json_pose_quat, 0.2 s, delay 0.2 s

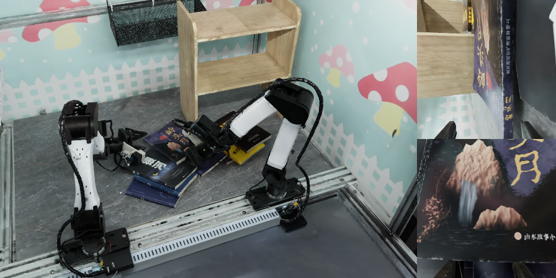R 243 -91 36, 55 30 -78, 39 -92 -8, 50. L 381 64 49, 21 -94 -27, -11 25 -96, 54. Camera -726 236 1018, 70 -28 -66, -36 -93 1
{"right": {"position": [0.243, -0.091, 0.036], "rotation": [0.102, -0.927, -0.177, -0.313], "gripper": 0.050}, "left": {"position": [0.381, 0.064, 0.049], "rotation": [0.050, -0.109, 0.789, -0.603], "gripper": 0.054}}

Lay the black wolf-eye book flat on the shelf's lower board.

{"right": {"position": [0.238, -0.092, 0.041], "rotation": [0.105, -0.926, -0.176, -0.316]}, "left": {"position": [0.384, 0.059, 0.046], "rotation": [0.044, -0.104, 0.795, -0.596], "gripper": 0.062}}
